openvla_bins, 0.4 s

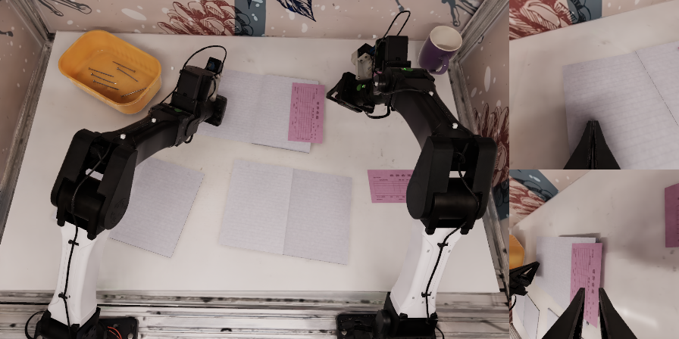R 194 -176 934, -48 -6 88, 84 25 48, 16. L -99 -175 985, 26 -33 91, 92 37 -13, 0. Camera 854, 3 -39 -92

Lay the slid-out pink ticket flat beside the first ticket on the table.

138 133 138 103 81 137 50 128 128 128 128 128 128 0
